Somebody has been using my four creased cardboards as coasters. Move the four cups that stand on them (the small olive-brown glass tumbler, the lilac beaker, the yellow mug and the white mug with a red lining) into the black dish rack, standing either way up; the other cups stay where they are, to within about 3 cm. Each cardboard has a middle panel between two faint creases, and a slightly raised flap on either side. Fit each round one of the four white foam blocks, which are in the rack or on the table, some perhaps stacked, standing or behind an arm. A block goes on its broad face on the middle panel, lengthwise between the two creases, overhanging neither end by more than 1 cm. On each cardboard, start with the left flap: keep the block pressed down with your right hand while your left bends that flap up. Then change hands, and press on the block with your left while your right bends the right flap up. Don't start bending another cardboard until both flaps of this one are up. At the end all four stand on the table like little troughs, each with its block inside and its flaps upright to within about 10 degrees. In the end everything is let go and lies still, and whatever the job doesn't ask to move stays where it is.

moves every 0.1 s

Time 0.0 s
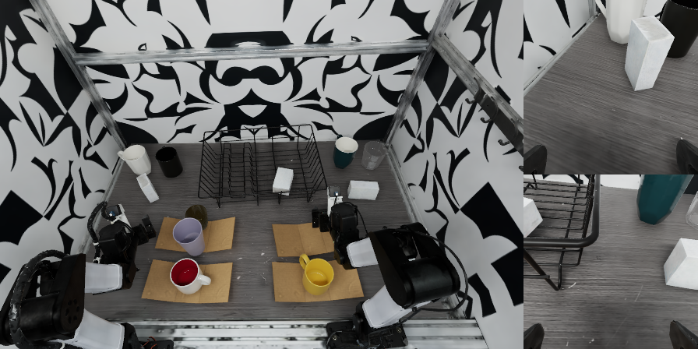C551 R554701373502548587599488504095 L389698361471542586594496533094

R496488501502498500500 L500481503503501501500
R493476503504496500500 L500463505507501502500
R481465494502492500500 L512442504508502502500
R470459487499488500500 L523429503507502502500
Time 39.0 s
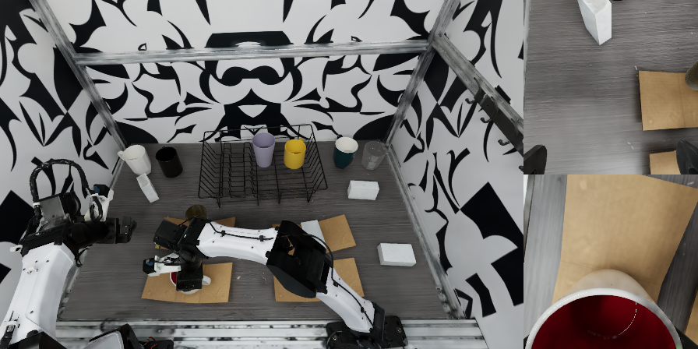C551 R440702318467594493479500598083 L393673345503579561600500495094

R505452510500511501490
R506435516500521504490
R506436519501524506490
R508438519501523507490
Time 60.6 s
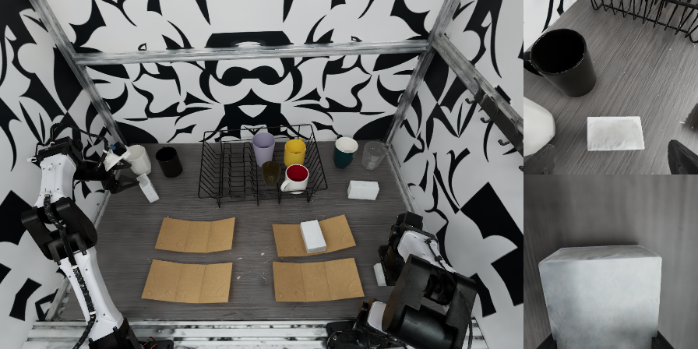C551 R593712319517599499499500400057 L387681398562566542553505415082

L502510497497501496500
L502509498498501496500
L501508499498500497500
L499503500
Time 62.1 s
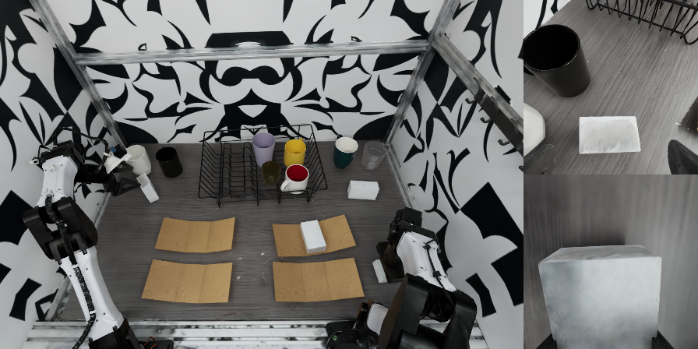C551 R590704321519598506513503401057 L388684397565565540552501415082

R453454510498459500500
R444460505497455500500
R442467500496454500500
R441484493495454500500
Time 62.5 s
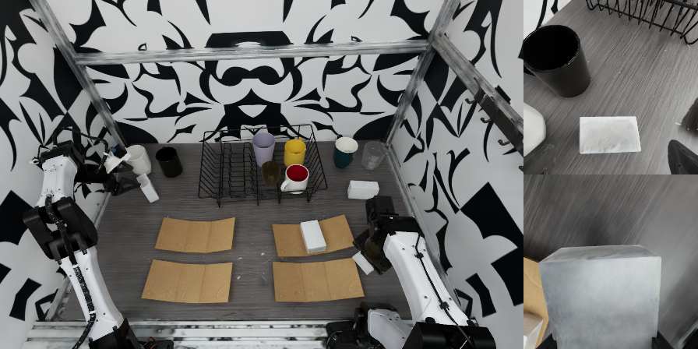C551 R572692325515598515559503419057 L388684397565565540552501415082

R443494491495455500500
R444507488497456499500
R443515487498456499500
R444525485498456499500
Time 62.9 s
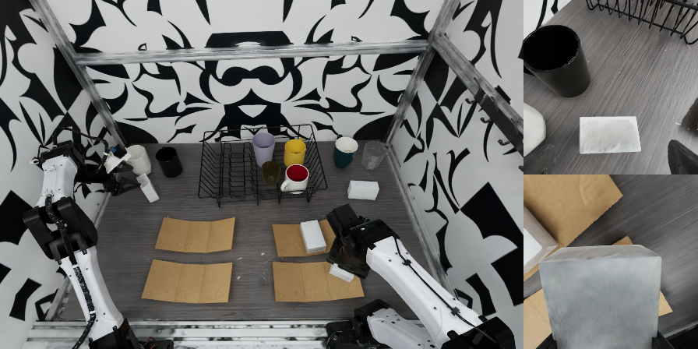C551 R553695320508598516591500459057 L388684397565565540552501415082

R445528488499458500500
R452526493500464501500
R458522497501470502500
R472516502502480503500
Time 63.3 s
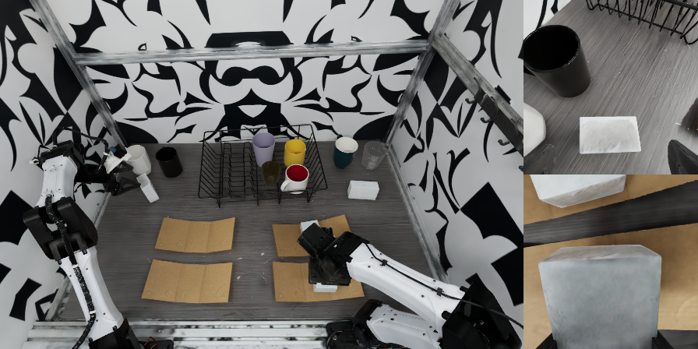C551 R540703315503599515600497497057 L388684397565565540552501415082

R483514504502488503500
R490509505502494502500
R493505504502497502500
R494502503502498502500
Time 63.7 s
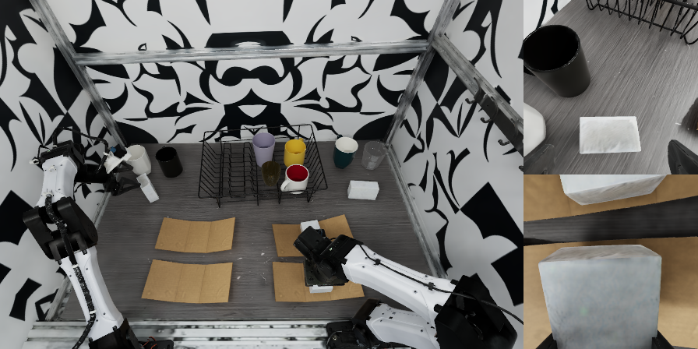C551 R538706316501599516600499503057 L388684397565565540552501415082

R495501502
R496501501
R496500501
R497500501
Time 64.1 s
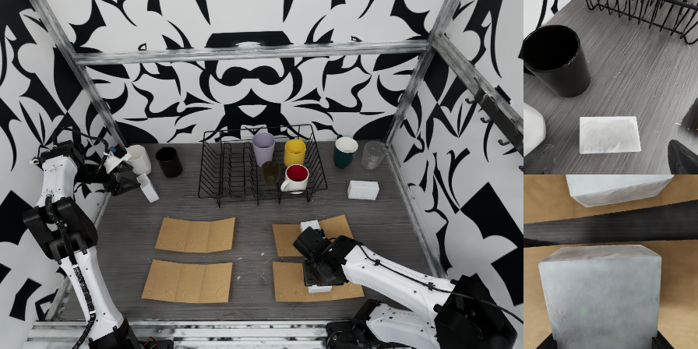C551 R537706316500599517600499504057 L388684397565565540552501415082

R498500501
hold
hold
hold
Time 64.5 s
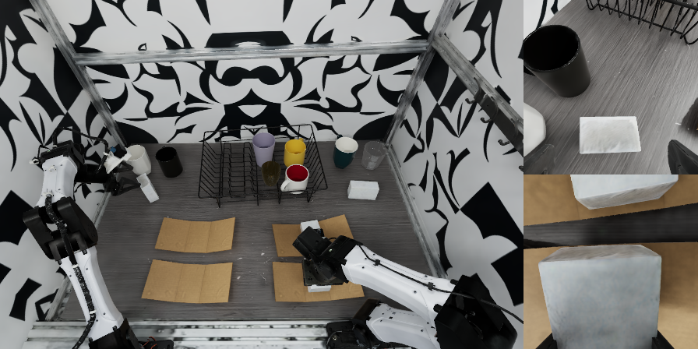C551 R537706317499598517600500505057 L388684397565565540552501415082

hold
R499507499
R498514500
R499518500
R498516502
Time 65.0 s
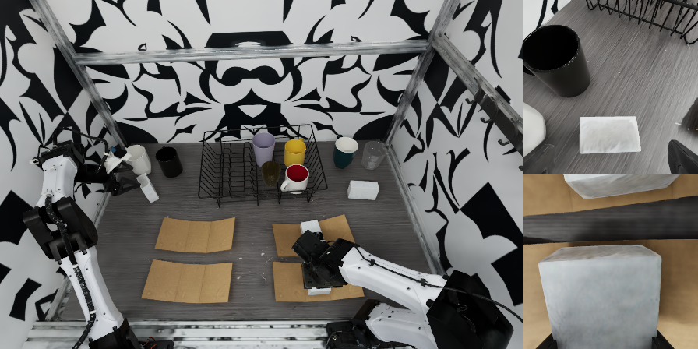C551 R537710315500599516600499505057 L388684397565565540552501415082

R497509504
R496503505
R497501504
R499501502
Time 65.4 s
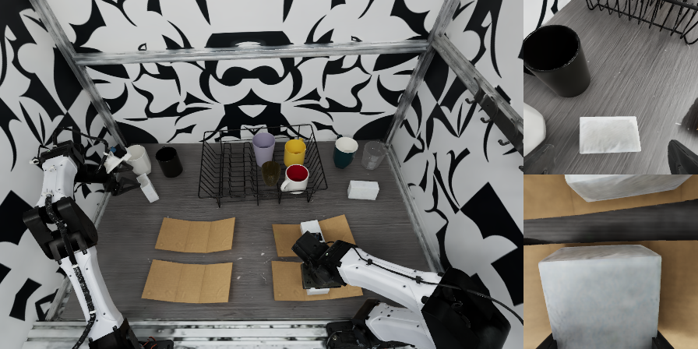C551 R536711316499598517600500505057 L388684397565565540552501415082

hold
hold
hold
hold
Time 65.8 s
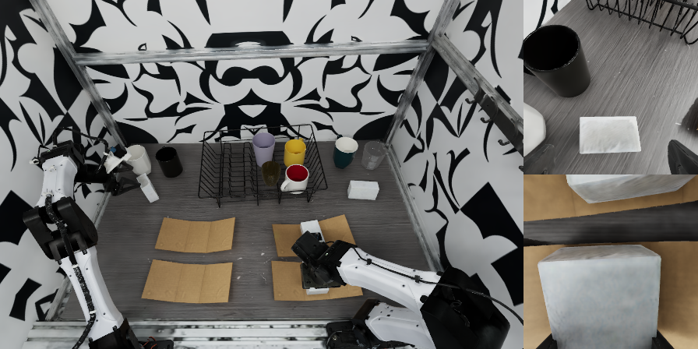C551 R536712316499598517600500505057 L388684397565565540552501415082

hold
hold
R500500500499500500522 L504512503
R500500500499500500522 L507524507500499500500
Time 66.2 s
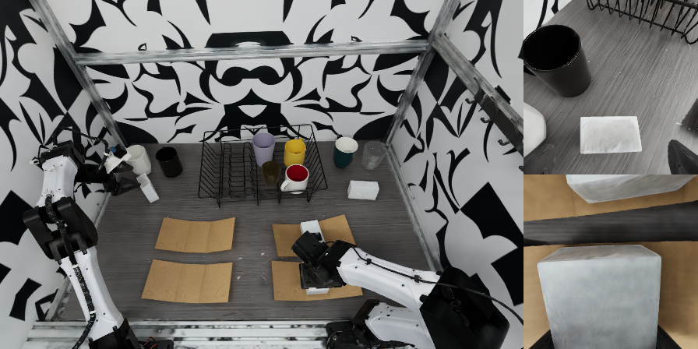C551 R536712316499599517600500505071 L388685397564565541552501415082

R501500500500500500514 L509537507
L509539508500498500500
R499484500 L507531509
R498468500502500501500 L505525509503499501500
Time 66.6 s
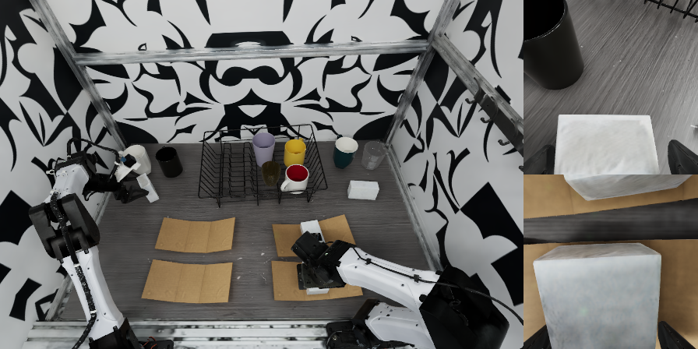C551 R536712316499599517600500505078 L390697398565565539553498415082

R499465501502506500500 L502513507503499501500
R500469502503511499500 L502508504
R511477513502521495500 L502505501500500500495
R521477527502530492500 L503504499499500499495
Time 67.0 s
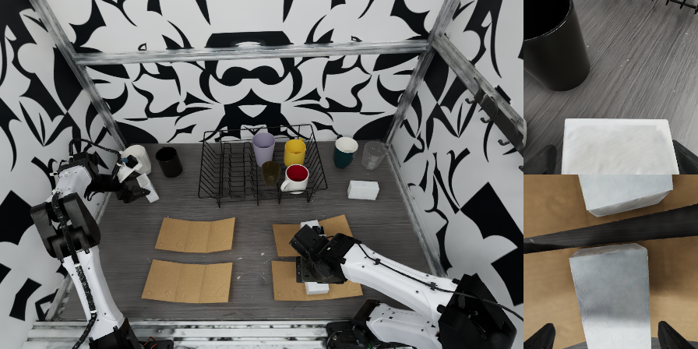C551 R535702319500598519600501494078 L390699400564565542554502416079

R528470550505539490495 L503504498499500499491
R535466564506544489495 L503504498499500499491
R539465568507546488491 L502503499499500499491
R542465567506546488491 L501500500500500499491
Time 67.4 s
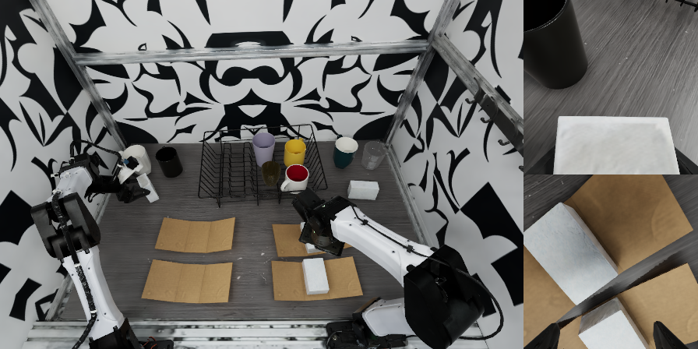C551 R542693340516597520587496451069 L390700399564565541554501416066

R544467564506547487491 L501499500500500500491
R547469562505548487491 L501499500500500500491
R550475558505547487492 L501499500500500500491
R553479553505545487495 L501499500500500500491
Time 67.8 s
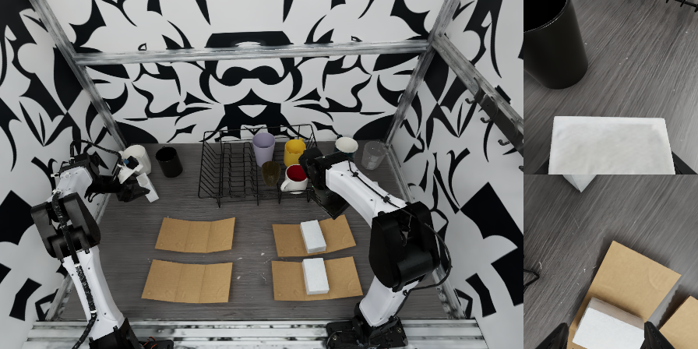C551 R553685365532594516554496416057 L390700400564565542554500416058

R558486550505542488500 L501499500500500500491
R561491549506539489500 L501500500500500500491
R563500546506536489500 L500499500500500500495
R563507543506534490500 L500499500500500500495
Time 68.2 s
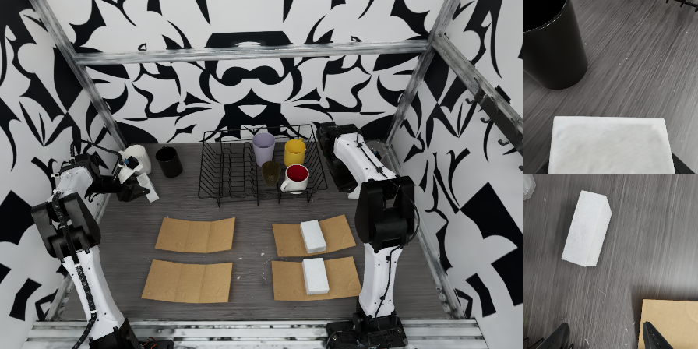C551 R570684385542590509517502401056 L390700400564565541554500416057

R554511534504530491500 L500499500500500500495
R546512527502526492500 L500499500500500500506
R531509512499517493500
R521507502497510494500
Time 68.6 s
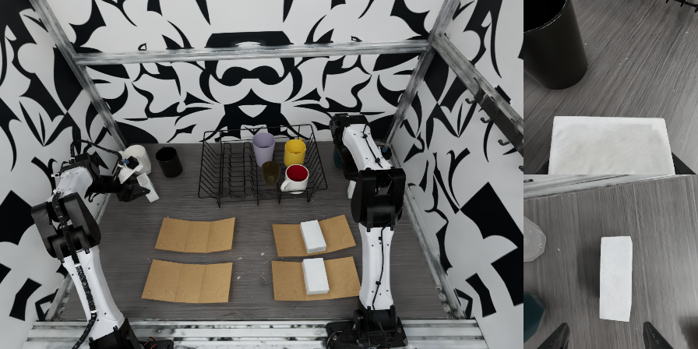C551 R581689397546589503493507401056 L390700400564565541554500416057

R513503492495505495500
R510499493496503495500
R510498494496502495500
R510499494496502496500
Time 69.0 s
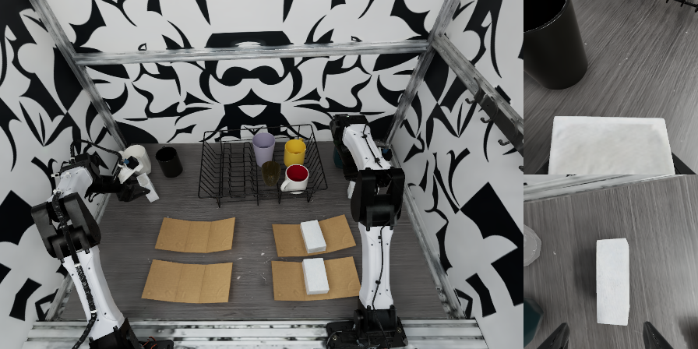C551 R582689396546589502491507401056 L390700400564565541554500416057

R510499494496502496500
R510500494496502496500
R508500495497501496500
R506500496498501497500
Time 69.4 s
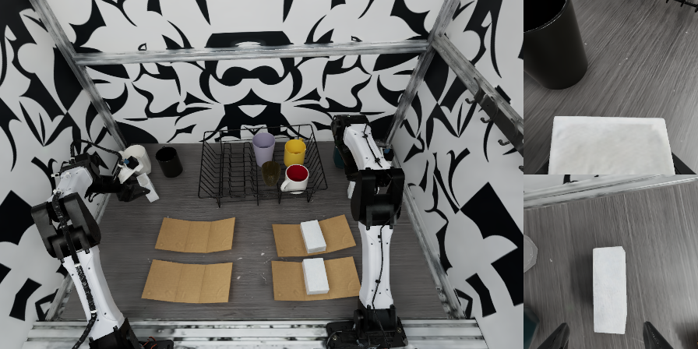C551 R584689395549587499489504401056 L390700400564565541554500416057

R503499498
hold
hold
hold
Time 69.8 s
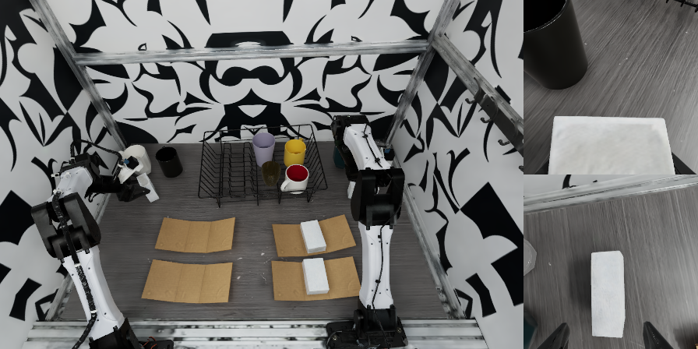C551 R584689395550587498489504401056 L390700400564565541554500416057

hold
L501485500
L502472500502499500500
L511466488496496504500
L519463476491492507500
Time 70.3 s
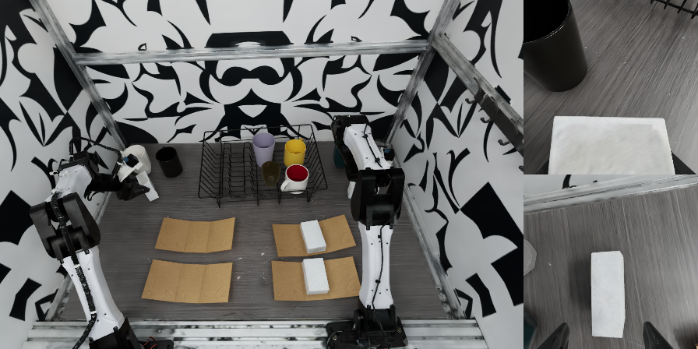C551 R584689395550587498489504401056 L392697398563567541556498417057

L533462458482488512500
L540467449475484516500
L542479441470481519500
L540491435466479520500
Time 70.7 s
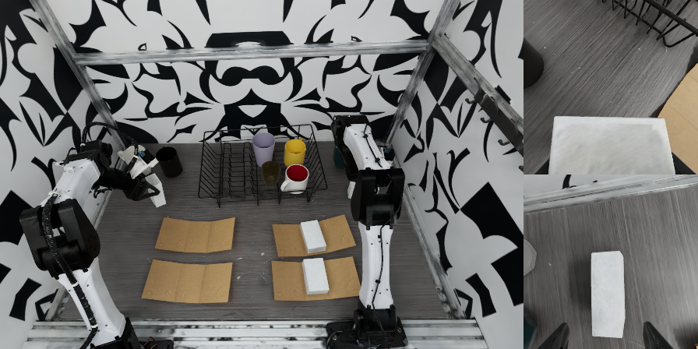C551 R584689395550587498489504401056 L409684383549582530564489424057

L535505427463476521500
L531513422461473523500
L526520419460471525500
L524522418460471527500
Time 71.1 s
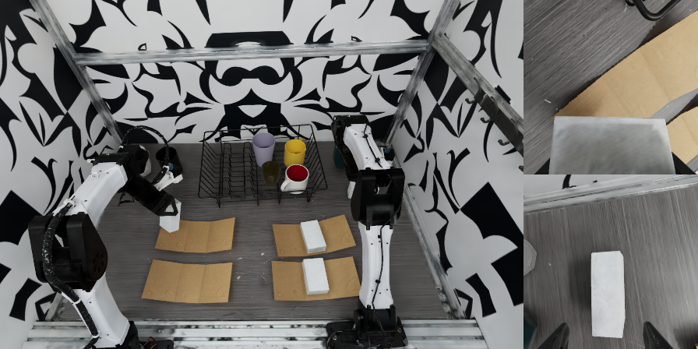C551 R584689395550587498489504401056 L423686364531595507578479441057

L520526418461471528500
L518527416462471529500
L516527418463471529500
L516528421464472529500
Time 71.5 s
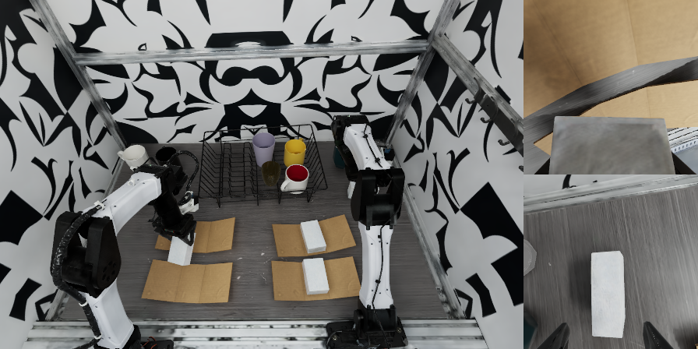C551 R584689395550587498489504401056 L437695338509595471594483471057

L512526434469475526500
L508525444473479523500
L502518462482485516500
L497514476488490511500
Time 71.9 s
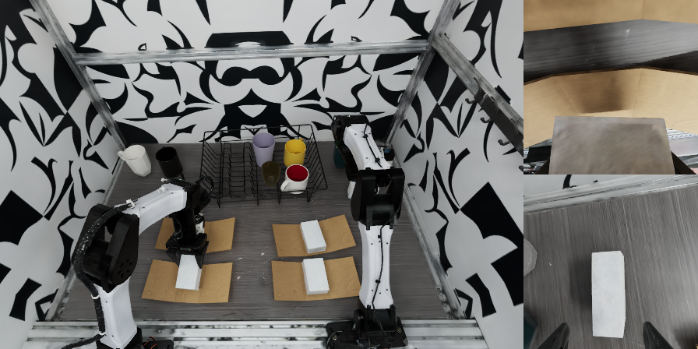C551 R584689395550587498489504401056 L442702325499588453599495488057

L494509485492494507500
L494507489494496505500
L494505490495498504500
L494504490495499504500
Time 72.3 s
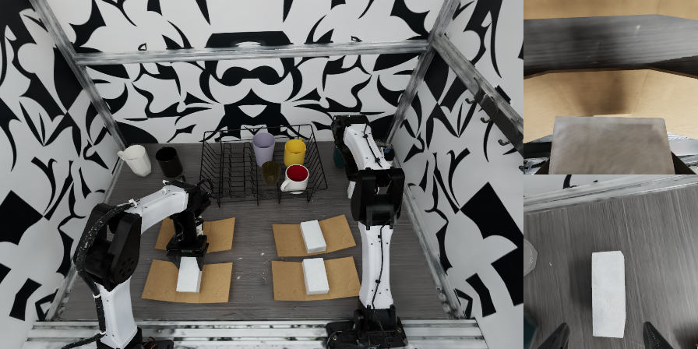C551 R584689395550587498489504401056 L442704323499587450600497494057

L494504491495499504500
L494504491495500503500
L494503492495500503500
L495501493496500502500
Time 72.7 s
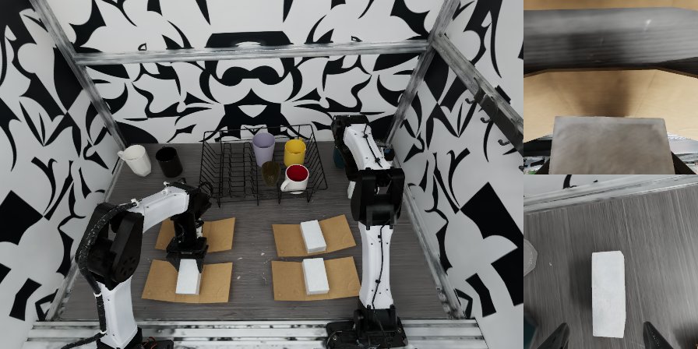C551 R584689395550587498489504401056 L442705322498585448600499494057

L496499496
L496498497
L497498498
L498499499
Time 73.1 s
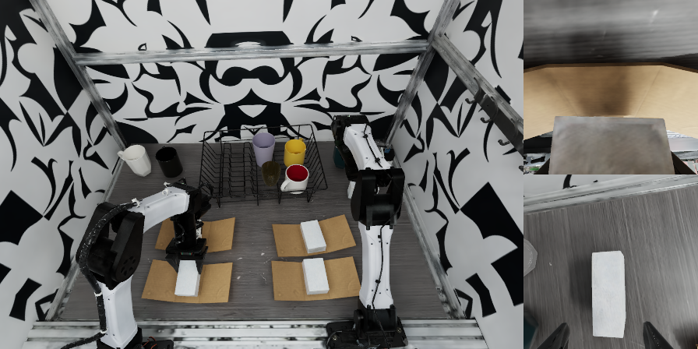C551 R584689395550587498489504401056 L441705321498584446600499494057

L498499500
hold
hold
hold
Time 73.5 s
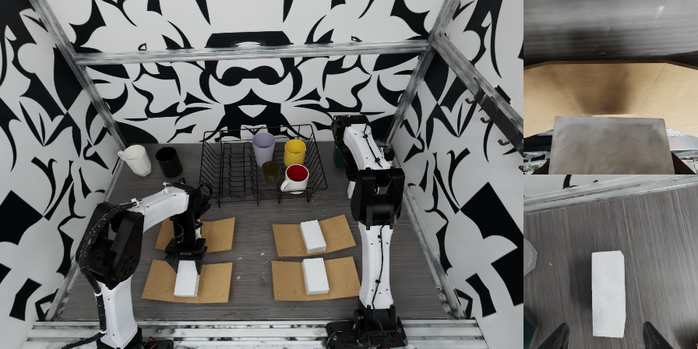C551 R584689395550587498489504401056 L441704320498584446600500495057

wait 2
L501507501
L502513501
L502517501
L502518502
L503513503503500499500
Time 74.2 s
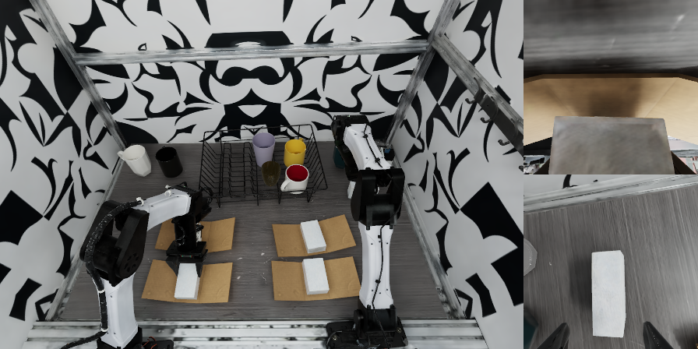C551 R584689395550587498489504401056 L440708319497583444600500495057

L503508504503501499500
L503505504503501499500
L503504504
L503504503
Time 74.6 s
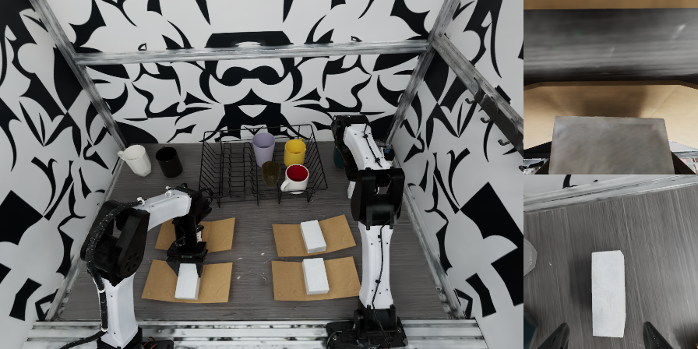C551 R584689395550587498489504401056 L440709320497583444600500495057

L503504503
L503503503
L502503502
L501502502
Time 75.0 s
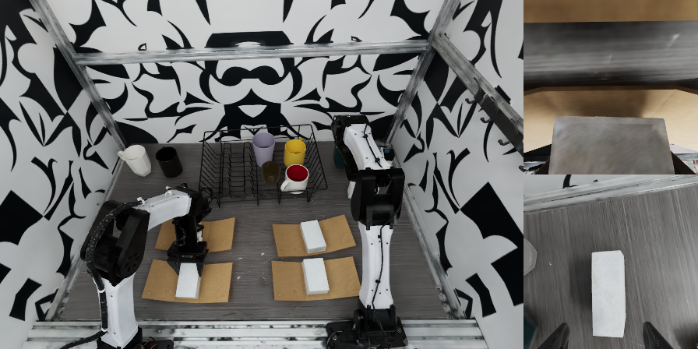C551 R584689395550587498489504401056 L441709320497584445600500495057

L501502501
L501501501
L501501501
L501501501
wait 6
R504513500498501500500 L500501501501500500522
R508525500496503501500 L500501501501500500522
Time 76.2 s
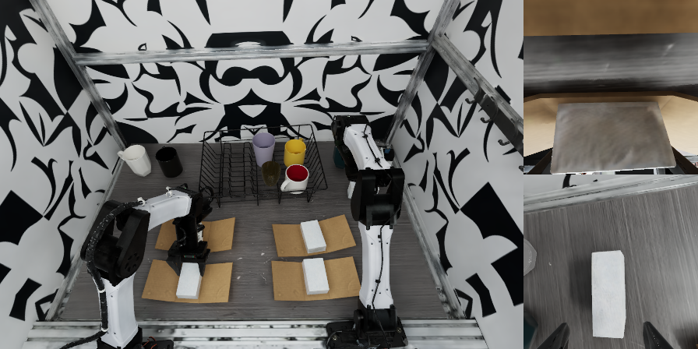C551 R584689395550587498489504401056 L441710321497584446600500495065

R512537499496503501500 L500499499500499500514
R513543498497502501500 L498497496
R511535499 L498481498497499501500
R508527505 L498465502496499502500
